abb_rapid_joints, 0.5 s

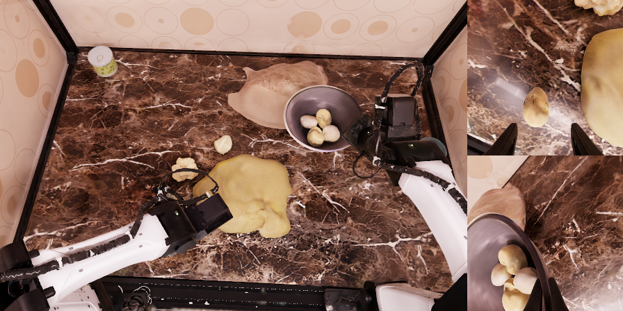R joints 9 79 59 -30 2 45, 376 -286 170, 63 1 -78, -52 -73 -43, 8. L joints -59 86 50 -51 -16 -86, 174 118 65, 26 10 -96, 49 -87 5, 56. Camera -2 8 866, 42 -1 -91, -1 -100 0
T_ROB_R: MoveAbsJ [8.5,79.4,59.0,-30.2,1.7,45.2], vmax, fine, tool0;
T_ROB_R: g_MoveTo 8.5;
T_ROB_L: MoveAbsJ [-58.8,86.2,50.5,-51.0,-15.5,-86.3], vmax, fine, tool0;
T_ROB_L: g_MoveTo 55.9;

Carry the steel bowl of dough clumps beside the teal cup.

T_ROB_R: MoveAbsJ [-4.5,78.8,51.7,-24.0,-11.7,32.3], vmax, fine, tool0;
T_ROB_R: g_MoveTo 0.0;
T_ROB_L: MoveAbsJ [-59.1,86.8,50.6,-53.0,-15.7,-86.8], vmax, fine, tool0;
T_ROB_L: g_MoveTo 55.7;
